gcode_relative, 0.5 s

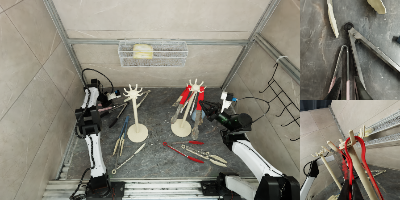R 319 -183 344, 62 75 22, 76 -50 -42, 6. L 530 341 65, 27 -39 -88, -93 -34 -13, 21. Camera -115 85 886, 64 -2 -77, -1 -100 1

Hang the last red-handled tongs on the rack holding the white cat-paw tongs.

T1 G91 G1 X-0.8 Y0.0 Z-0.4 A-0.1 B-0.2 C0.1 S18.9
T2 G91 G1 X0.0 Y0.0 Z0.0 A0.0 B0.0 C0.0 S21.3
